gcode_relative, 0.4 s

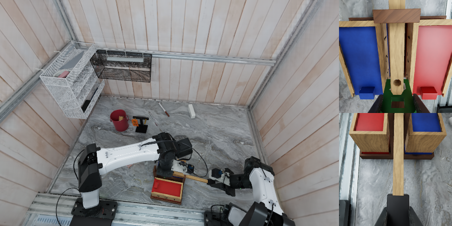R 137 -234 112, 9 71 -69, 99 -11 1, 23. L 159 -18 147, 1 -2 -100, -99 11 -1, 35. Camera -106 -41 880, 64 4 -77, 9 -100 2

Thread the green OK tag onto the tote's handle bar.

T1 G91 G1 X0.0 Y0.0 Z0.0 A0.0 B0.0 C0.0 S12.4
T2 G91 G1 X-0.3 Y-9.0 Z-0.7 A0.0 B0.0 C0.0 S24.1
